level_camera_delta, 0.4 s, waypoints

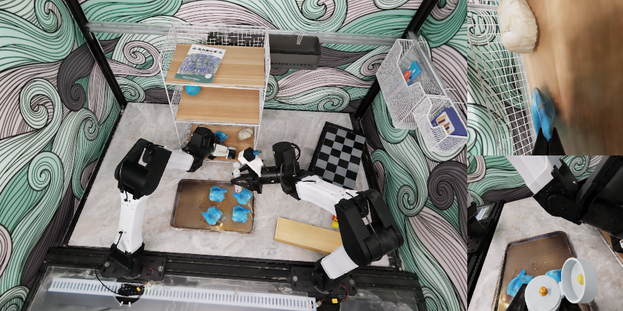R 11 733 405, -94 33 10, 17 20 96, 27. L -63 853 656, 36 51 78, -22 86 -46, 2. Camera 894, 1 83 56, 100 -1 0

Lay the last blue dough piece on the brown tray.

R500500500500500500473 L500481499504500498498
